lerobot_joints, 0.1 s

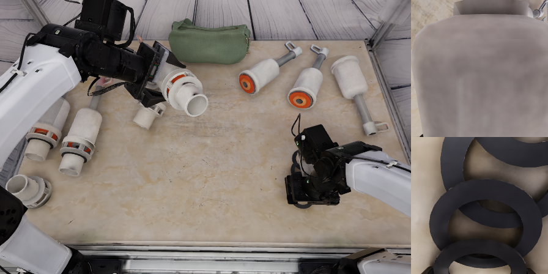R joints 18 82 37 -46 0 18, 188 -241 13, -1 0 -100, 0 -100 0, 63. L joints -17 101 93 -49 35 -71, 392 88 230, 27 -67 -69, 58 -46 67, 71. Camera 5 1 695, 47 2 -88, 1 -100 -1
{"right_j1.pos": 18.4, "right_j2.pos": 82.2, "right_j3.pos": 37.0, "right_j4.pos": -45.7, "right_j5.pos": 0.1, "right_j6.pos": 18.4, "right_grip.pos": 74, "left_j1.pos": -16.7, "left_j2.pos": 101.0, "left_j3.pos": 92.6, "left_j4.pos": -48.6, "left_j5.pos": 34.7, "left_j6.pos": -71.3, "left_grip.pos": 83}

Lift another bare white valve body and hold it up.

{"right_j1.pos": 18.7, "right_j2.pos": 81.0, "right_j3.pos": 38.5, "right_j4.pos": -50.6, "right_j5.pos": 0.4, "right_j6.pos": 18.5, "right_grip.pos": 55, "left_j1.pos": -16.7, "left_j2.pos": 101.0, "left_j3.pos": 92.6, "left_j4.pos": -48.6, "left_j5.pos": 34.7, "left_j6.pos": -71.3, "left_grip.pos": 63}
